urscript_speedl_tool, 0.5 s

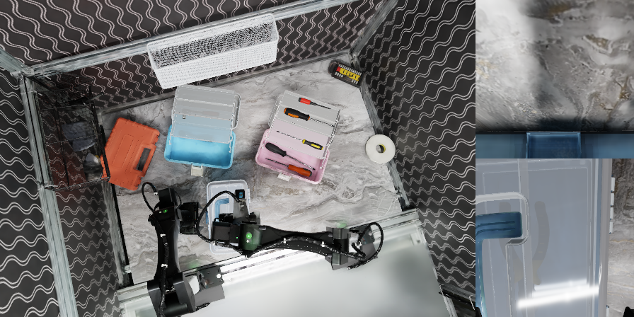R -1 1088 -18, -12 95 28, 99 11 4, 92. L -145 1184 -21, 43 90 2, -5 0 100, 65. Camera 1246, 0 98 17, 100 0 0

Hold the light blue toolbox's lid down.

speedl(in_tool([-0.010, 0.012, 0.034, 0.02, -0.02, -0.05]), a=5) # right
rq_move(3) # right
speedl(in_tool([-0.004, -0.007, 0.037, -0.01, -0.01, -0.05]), a=5) # left
rq_move(76) # left
